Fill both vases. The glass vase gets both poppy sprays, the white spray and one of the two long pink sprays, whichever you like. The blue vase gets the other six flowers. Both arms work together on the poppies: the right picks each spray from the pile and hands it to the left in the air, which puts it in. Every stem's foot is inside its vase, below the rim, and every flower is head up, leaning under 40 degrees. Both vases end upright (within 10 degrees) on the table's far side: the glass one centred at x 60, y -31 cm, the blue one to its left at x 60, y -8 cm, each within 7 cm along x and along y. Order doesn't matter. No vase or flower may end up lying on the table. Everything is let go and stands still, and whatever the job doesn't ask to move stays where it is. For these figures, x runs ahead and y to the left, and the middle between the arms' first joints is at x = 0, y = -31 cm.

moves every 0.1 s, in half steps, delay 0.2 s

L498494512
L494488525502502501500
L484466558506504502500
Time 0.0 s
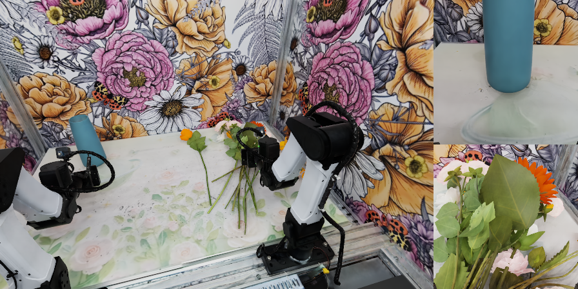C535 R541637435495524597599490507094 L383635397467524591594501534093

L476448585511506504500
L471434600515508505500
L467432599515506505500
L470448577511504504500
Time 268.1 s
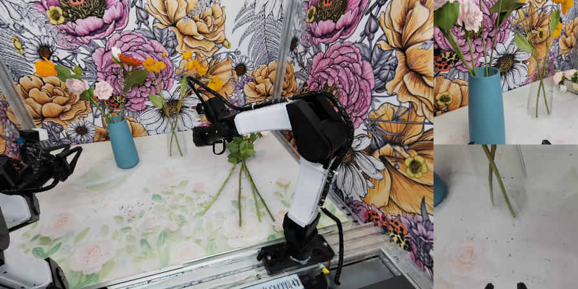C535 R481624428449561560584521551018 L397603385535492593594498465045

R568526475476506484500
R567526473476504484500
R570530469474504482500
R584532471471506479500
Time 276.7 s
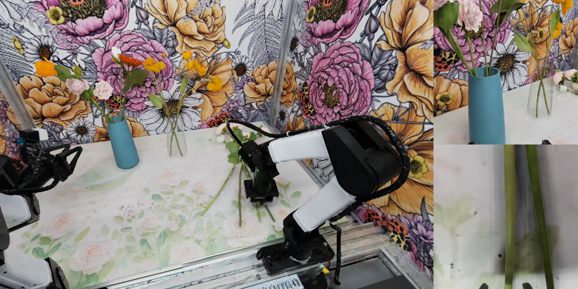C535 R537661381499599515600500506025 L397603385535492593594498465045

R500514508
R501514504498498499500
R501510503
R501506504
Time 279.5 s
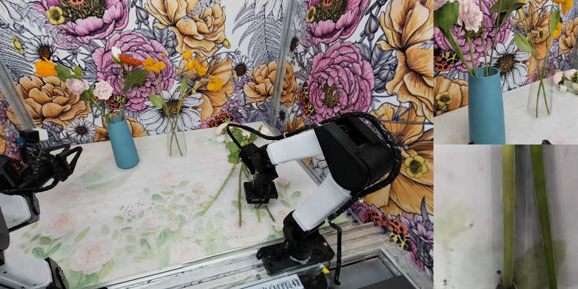C535 R537664382498599514600501506005 L397603385535492593594498465045

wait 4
R506496495501502498496 L510504501492500498500
R509490492 L518508501485500495500
R511478491503506497496 L542488500484504497500
R514464488506508495496 L559464499487504502500
R511462491508510496496 L552460501490504505500
R511444497515516498496 L567448500487504507500
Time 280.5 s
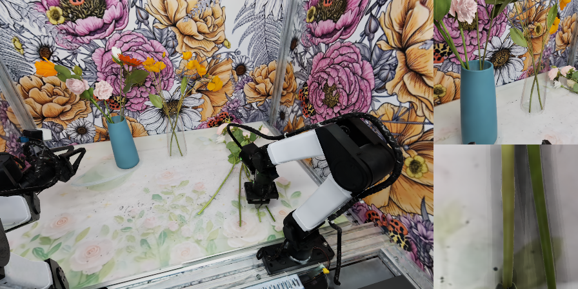C535 R538663381499599514600500506005 L401603384536496593593494463045

R510430503523522499496 L582446498479504506500
R506424508527522502496 L591446497479506506500
R500428515529520503496 L578448493481504509500
R502438513524520503496 L562470496477500506500
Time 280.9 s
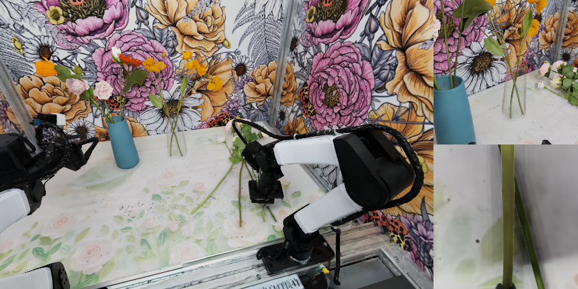C535 R541658379503598518600498498005 L415591384543500590590496457045

R501452511520514502496 L540490500478496504500
R496456513518510503496 L545482497482498505500
R491460514517506505496 L548466494486500506500
R486460517517504505496 L561448492491504508500
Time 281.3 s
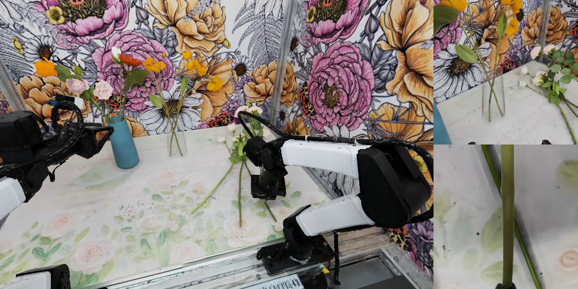C535 R542652379504597526599498490005 L427585383548508588588495453045

R486460519517502507496 L549452492493504508500
R488464519515502507496 L543462496494504506500
R490468518515500507496 L540470498494502506500
R491470516513500504496 L542466498496504505500
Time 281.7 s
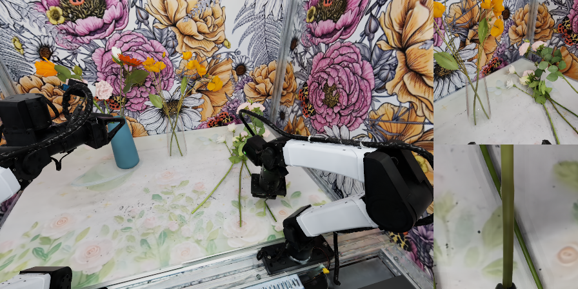C535 R542650379504596528599499489005 L437577381552513585585496448045

R491472516513500504496 L539462495498504506500
R491474516511500504496 L528464498501502504500
R491476514511500505496 L521470498501502503500
R493484510508500502496 L518474497503502503500
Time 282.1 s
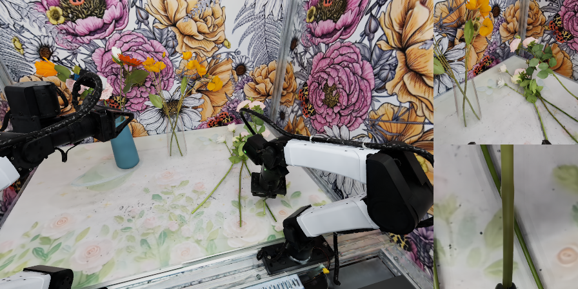C535 R541649380504595530599500489005 L443572381555516582583496445045

R497492503 L515474498
L516472496506504502500
L514470496506504500500
L514472496506504500500
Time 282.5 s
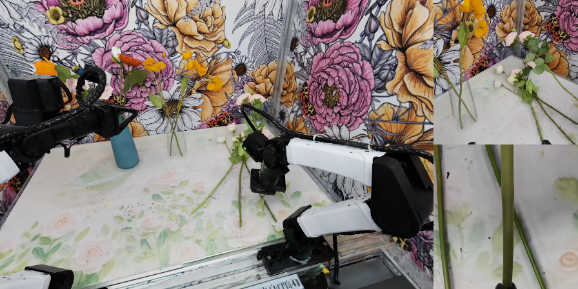C535 R540646381502594534599502489005 L446570380556517581583496444045

L516470496506504500500
L513472498506504500500
L509476499
L505482497
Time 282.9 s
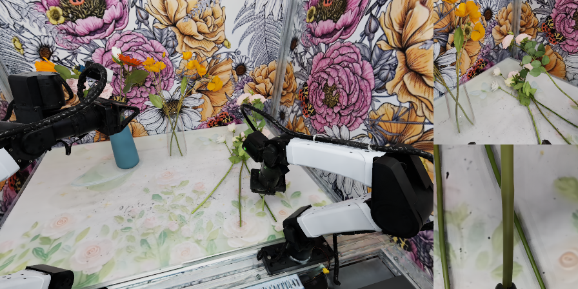C535 R540646381502594534599502489005 L448569380557516580582496442045

L505482497
L505482497
L505484497
L503490499
L500496500
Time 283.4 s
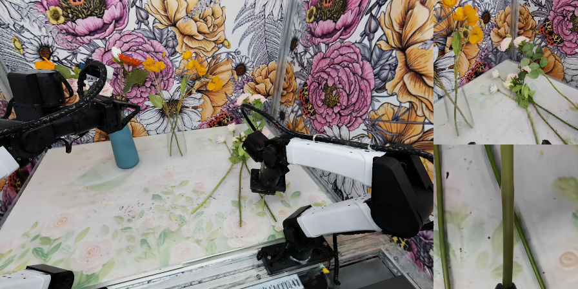C535 R540646381502594534599502489005 L449567380558515580581497442045

hold
hold
R505490497503502499496
R509478497508506496496
R503454499517504499496
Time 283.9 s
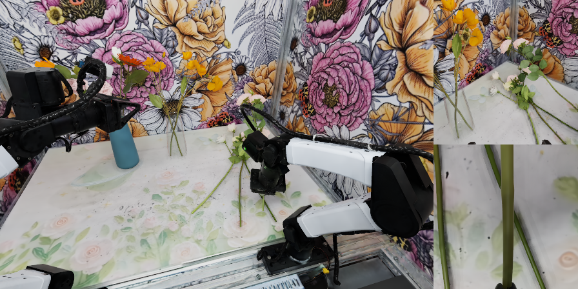C535 R540646381502594534599502489005 L449566380558515580581498442045

R497434503527502502496
R474422509537496509496
R456420514541492515496
R439436515539488516496
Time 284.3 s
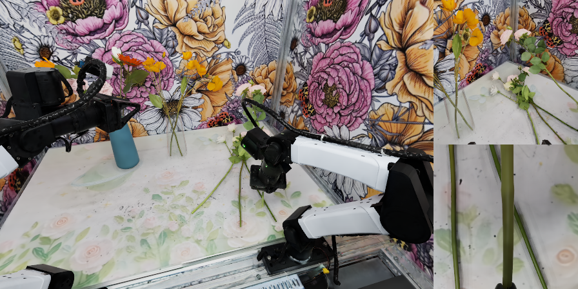C535 R539639381501591542599504490005 L449566380558515580581498442045

R431446519536486519496
R439460521530490518496
R435456522531488520496
R426452521535484523496
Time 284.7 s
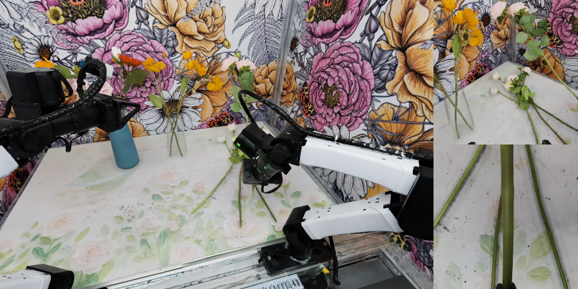C535 R529629382488582556599512503005 L449566380558515580581498442045

R433456519531486522496
R429454520533482523496
R425454519533480523496
R435462514530480518496
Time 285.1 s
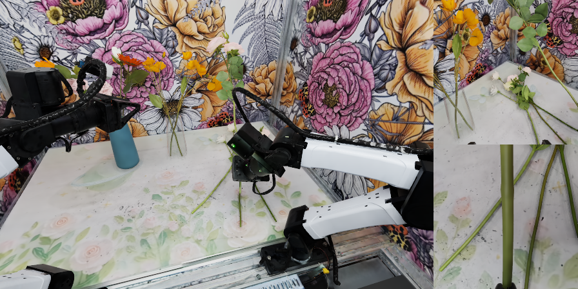C535 R518624383475572565597520514005 L449566380558515580581498442045

R429466512530478518496
R426470511533474516496
R438478510527478513496
R429472512531474516496
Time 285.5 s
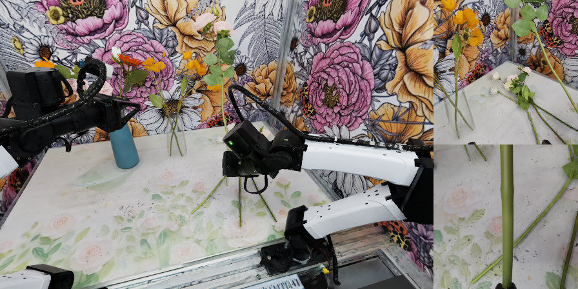C535 R508617384461560570592527528005 L449566380558515580581498442045

R421466513532472518496
R428472511528474517496
R419468511530470520496
R412464513531464522496
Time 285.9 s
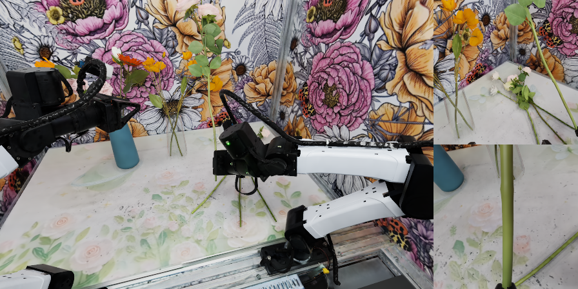C535 R498613386451548572587528541005 L449566380558515580581498442045

R422466509527468521496
R417462512528466523496
R414454515532462526496
R427460513528468523496
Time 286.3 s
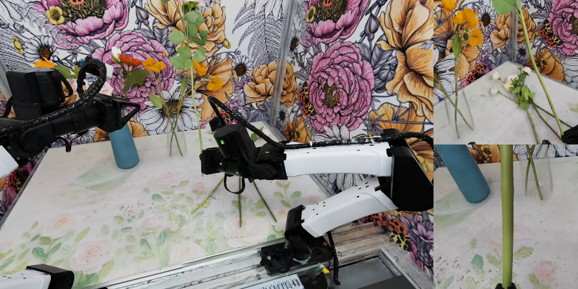C535 R487610388439537570579527554005 L449566380558515580581498442045

R426458511532466525496
R427454507532464526496
R430454510532466526496
R441462507530466524496
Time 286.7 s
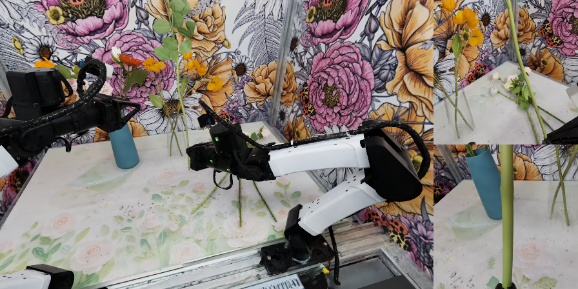C535 R476607391429525565570526566005 L449566380558515580581498442045

R451460502530468524496
R458462500528470523496
R466468496527474521496
R475472492522478517496
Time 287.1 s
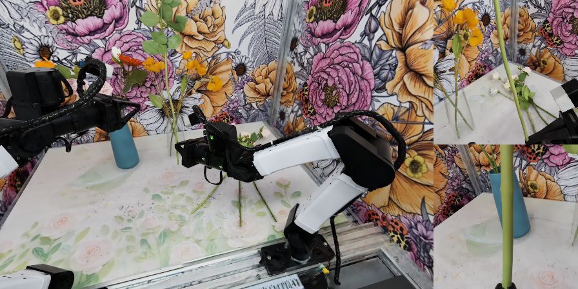C535 R468605395420513559560524576005 L449566380558515580581498442045

R483480493517482512496
R489486496512486508496
R490496499509488505496
R487502500507490504496
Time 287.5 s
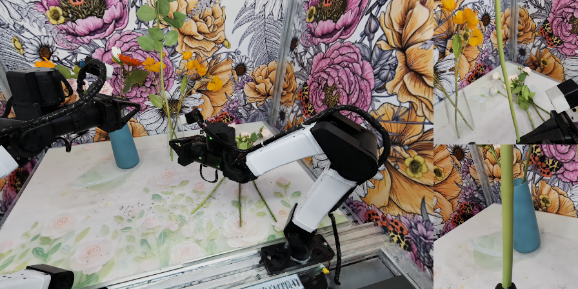C535 R464603396416505555554522581005 L449566380558515580581498442045

R490496499507490504496
R492488498509492505496
R497480497508492507496
R497478495508492507496
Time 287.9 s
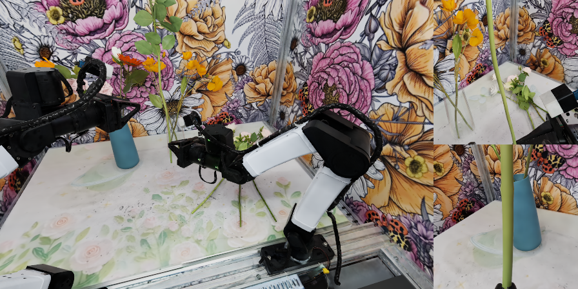C535 R462606397416506553553521582005 L449566380558515580581498442045

R497478495508492507496
R497480495508492507496
R497482495506494506496
R497486495505496506496
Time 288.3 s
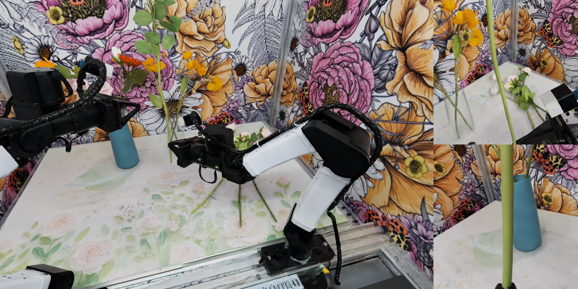C535 R462605397415505553552521583005 L449566380558514580581498442045

R499494497
hold
R500506500
R502508501
